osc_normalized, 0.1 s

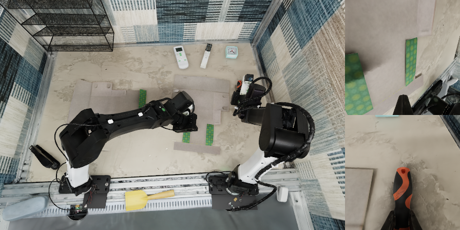R 429 -384 16, 78 -10 -62, -12 -99 0, 17. L 224 -150 64, -9 -66 -75, -9 -74 66, 0. Camera -11 -49 807, 37 0 -93, 1 -100 1

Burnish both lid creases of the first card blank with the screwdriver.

[0.000, 0.000, 0.000, 0.000, 0.000, 0.000, 1.00, 0.000, 0.000, 0.000, 0.000, 0.000, 0.000, 0.99]
